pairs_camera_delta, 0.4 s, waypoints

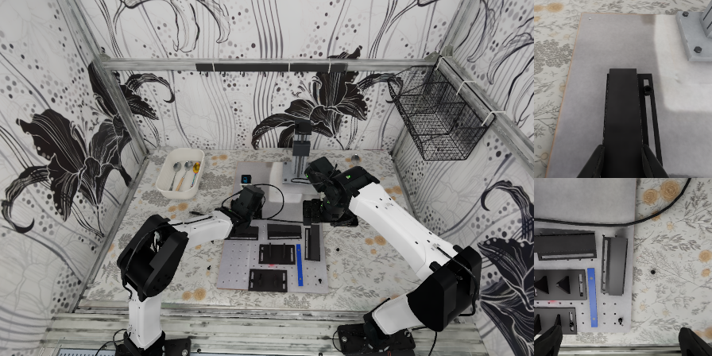R 170 123 771, 3 44 90, 100 2 -5, 91. L -61 90 956, 7 -17 98, 100 1 -7, 29. Camera 869, -2 -65 -76

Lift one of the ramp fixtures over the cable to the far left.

R: position x=+0 y=+0 z=+0 | L: position x=+35 y=-104 z=+94 rotation rx=+1.0 ry=-0.4 rz=+0.4 grip=-5
